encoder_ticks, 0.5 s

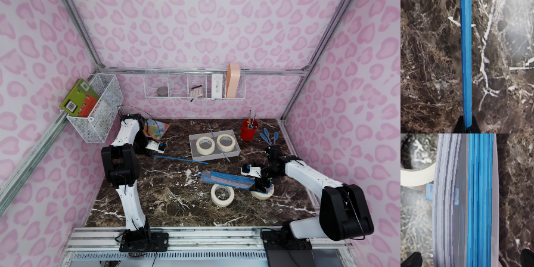R joints 8 82 47 -44 -27 -70, 249 -192 77, 9 48 -87, 98 -17 0, 89. L joints 8 123 108 -82 8 108, 384 334 106, -11 -15 -98, -98 17 8, 3. Camera -104 70 871, 64 -1 -77, -1 -100 0
2138,2986,2583,1545,1736,1253,89,2142,3444,3276,1115,2134,3273,3

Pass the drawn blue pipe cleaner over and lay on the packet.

2122,3002,2706,1434,1722,1238,89,2017,3359,3190,1177,2150,3131,0
